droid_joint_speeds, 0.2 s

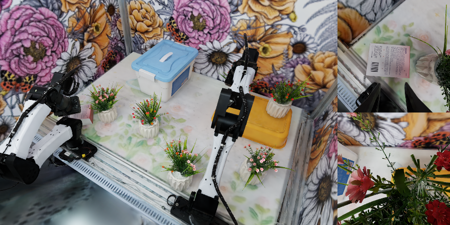R joints 7 129 120 -43 -11 5, 573 -194 161, 58 26 -77, 17 -96 -20, 9. L joints 19 16 32 -75 -14 -24, 91 374 115, 41 37 -84, 71 -70 3, 45. Camera -265 -341 810, 59 35 -73, 51 -86 0

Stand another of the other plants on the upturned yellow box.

[0.02, -0.02, -0.04, 0.04, 0.03, 0.00, 0.62, 0.00, 0.00, 0.00, 0.00, 0.00, 0.00, 0.53]
